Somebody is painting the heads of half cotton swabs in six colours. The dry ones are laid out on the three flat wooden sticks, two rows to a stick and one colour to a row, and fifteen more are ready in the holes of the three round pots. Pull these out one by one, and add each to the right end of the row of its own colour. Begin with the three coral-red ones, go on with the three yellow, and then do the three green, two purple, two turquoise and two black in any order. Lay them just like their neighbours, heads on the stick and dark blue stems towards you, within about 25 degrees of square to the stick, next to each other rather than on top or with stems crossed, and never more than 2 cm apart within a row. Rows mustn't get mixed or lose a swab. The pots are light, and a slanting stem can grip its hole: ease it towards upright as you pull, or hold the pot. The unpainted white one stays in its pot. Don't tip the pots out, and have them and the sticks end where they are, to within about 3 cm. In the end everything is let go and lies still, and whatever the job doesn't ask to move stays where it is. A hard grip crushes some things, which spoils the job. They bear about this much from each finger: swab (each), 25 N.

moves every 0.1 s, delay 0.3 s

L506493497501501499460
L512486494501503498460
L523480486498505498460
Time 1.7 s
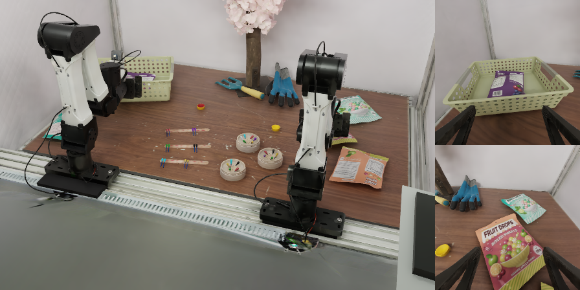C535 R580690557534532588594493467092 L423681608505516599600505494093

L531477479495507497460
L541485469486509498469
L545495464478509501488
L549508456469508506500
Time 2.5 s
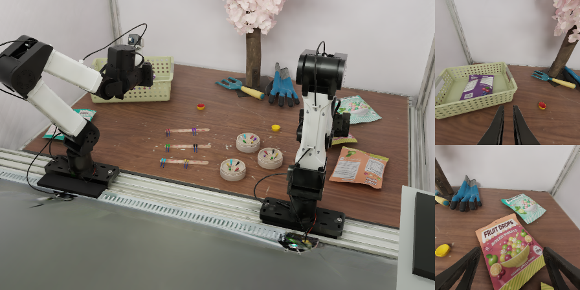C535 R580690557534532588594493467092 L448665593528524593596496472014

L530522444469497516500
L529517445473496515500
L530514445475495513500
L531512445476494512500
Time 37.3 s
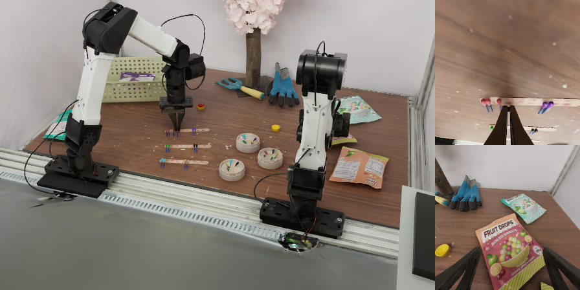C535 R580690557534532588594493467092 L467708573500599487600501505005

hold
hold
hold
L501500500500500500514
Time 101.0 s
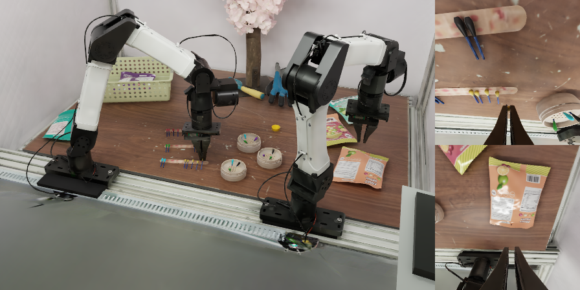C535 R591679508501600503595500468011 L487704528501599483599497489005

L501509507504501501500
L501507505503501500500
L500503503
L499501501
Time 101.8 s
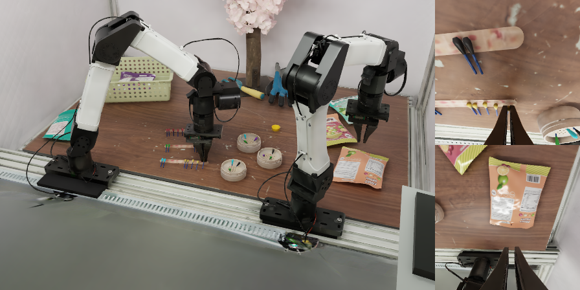C535 R591679508501600503595500468011 L488707531500599489599498489005

L498501500
L498501500
L498501500
L498501500
L498500500
hold
L498499500
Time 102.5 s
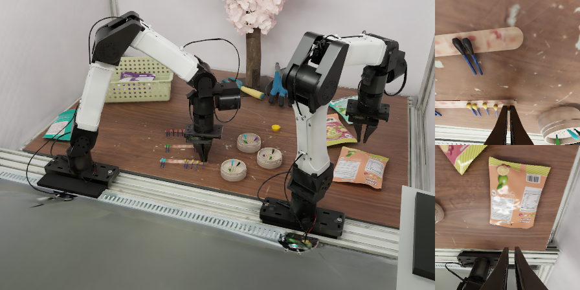C535 R591679508501600503595500468011 L488708531500599489599498488005

L498499500
L498499499
L499498500
L499498500
hold
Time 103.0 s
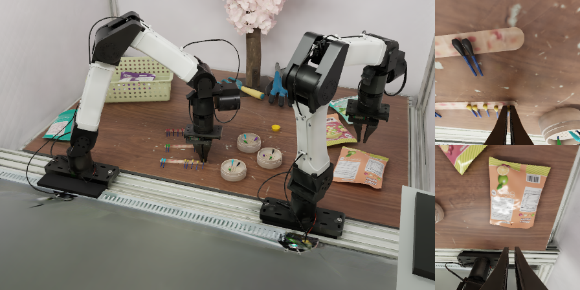C535 R591679508501600503595500468011 L488708531500599490599498488005

L500498500
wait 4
L501498500
L501498500
L502498500
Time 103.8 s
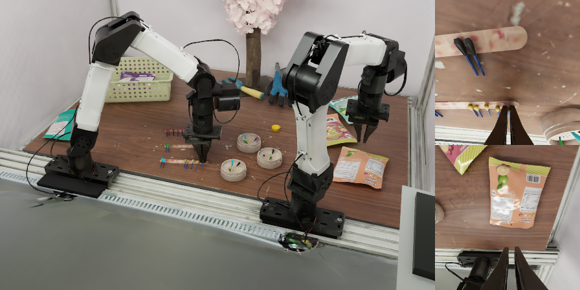C535 R591679508501600503595500468011 L488708531500599490599499488005

L502499500
hold
hold
L501500500499500500506
L501499500499500500506
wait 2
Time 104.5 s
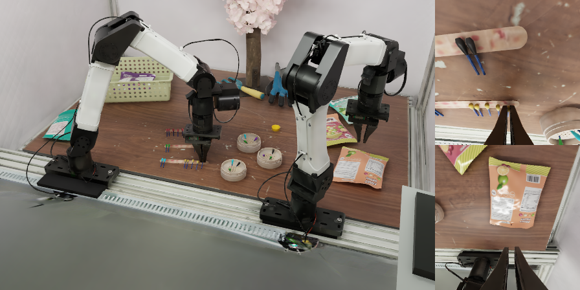C535 R591679508501600503595500468011 L487708531500599490599499488006

hold
hold
L503494500500500498500
L504488501501500495500
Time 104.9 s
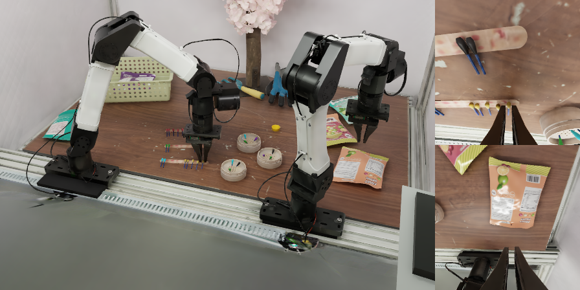C535 R591679508501600503595500468011 L488707531500599489599499488010

L509473502502500490505
L512461502503500486505
L515461499503515487500
L516467496503529490500
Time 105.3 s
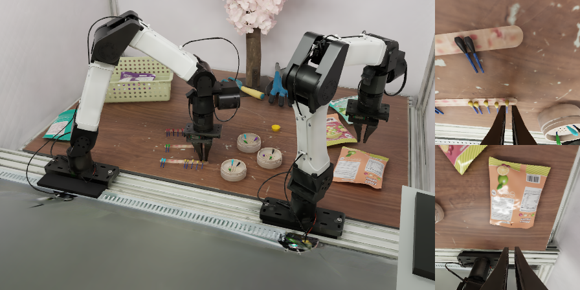C535 R591679508501600503595500468011 L489705531503599489599496488012

L516481492503546496500
L512492487504558500500
L508502483505566503500
L504510482506571505500
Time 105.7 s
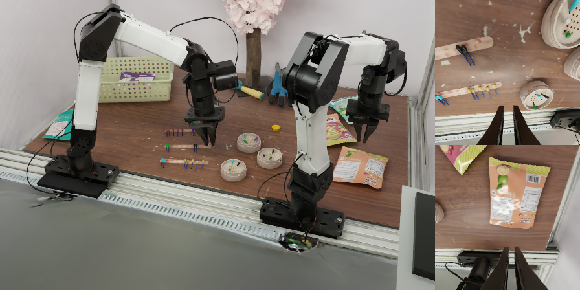C535 R591679508501600503595500468011 L494691531516598491593482468014

L502512483506572505500
L503510485507573504500
L504508486507573502500
L504508487507574501500
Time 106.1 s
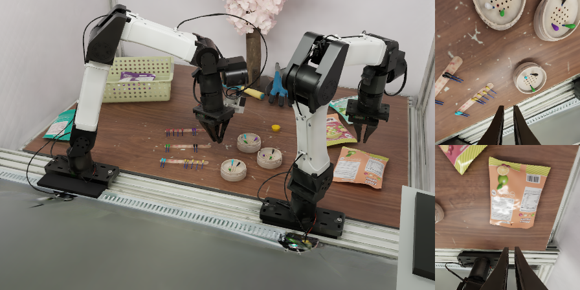C535 R591679508501600503595500468011 L498689527510599489562486423014

L505509489507573500500
L507510490507573499500
L508510490506573498500
L510510490505574497500
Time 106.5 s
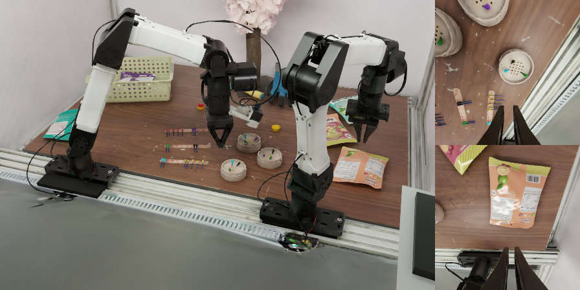C535 R591679508501600503595500468011 L500689521502600491488492401014

L511511489504574496500
L512511489502574496500
L512514488501572496500
L513516488500571495500
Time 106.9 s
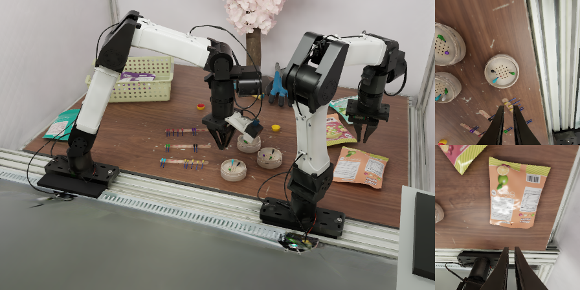C535 R591679508501600503595500468011 L502688519502600495433498426014

L511520488498562496500
L511523487497554497500
L510523488497539498500
L510523490497526498500
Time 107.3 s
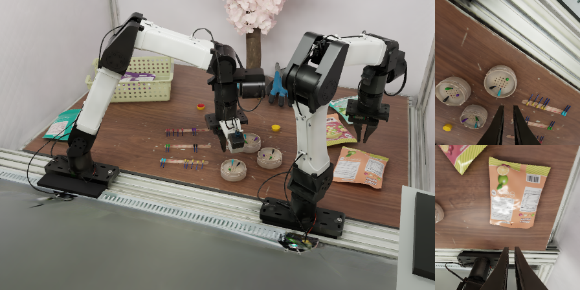C535 R591679508501600503595500468011 L504690517503600495401502485014

L508517491497515498500
L506515492497508499500
L503514492497505500500
L501514493497503501500
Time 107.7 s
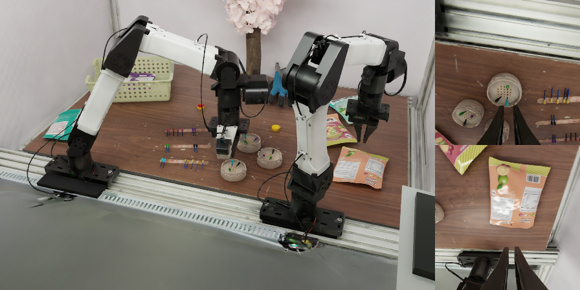C535 R591679508501600503595500468011 L506693516503600494402504522014

L500515493497502502500
L499515493497501502500
L499514494498501502500
L498511495
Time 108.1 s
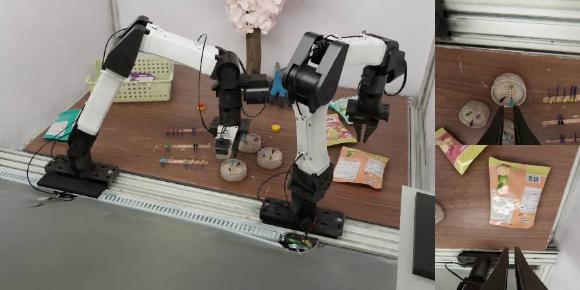C535 R591679508501600503595500468011 L507693515505600493404506526014

L500505497
hold
hold
hold
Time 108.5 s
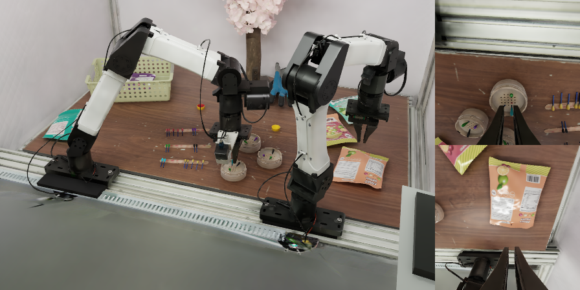C535 R591679508501600503595500468011 L507697514503600491404505527014

hold
L500501501
L501503502
L500508502501500502500
L499512502501500503500
L498514502501500504500
L498513502501500504500
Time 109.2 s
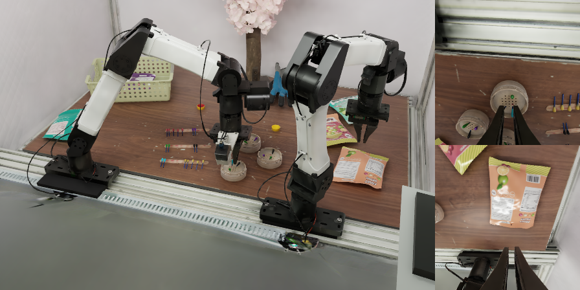C535 R591679508501600503595500468011 L507697514503600491404505527014

L499508501
L500505501
hold
hold
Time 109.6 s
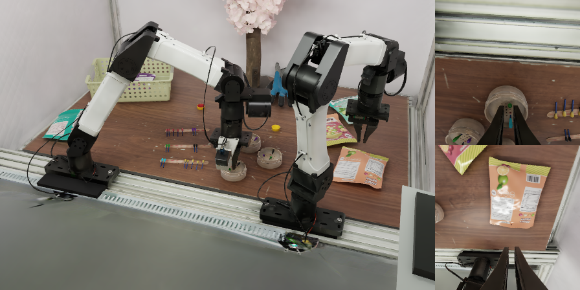C535 R591679508501600503595500468011 L506702514498600491404501527014

hold
hold
L500499501500500500491
L500499501500500500491
hold
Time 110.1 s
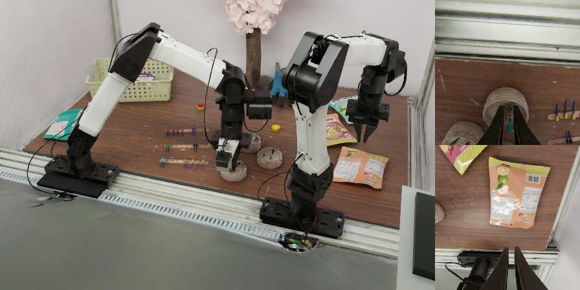C535 R591679508501600503595500468011 L506702514498600491404500527014

hold
L500498500498500501500
L499497500496500502500
L500496499492500503500
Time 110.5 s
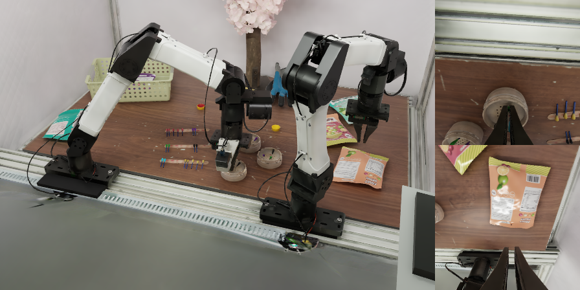C535 R591679508501600503595500468011 L506703514498600491404500527005

L500496498488500504500
L499495499486500504500
L497494500485500505500
L497494499486500504500
L497493498487500504500
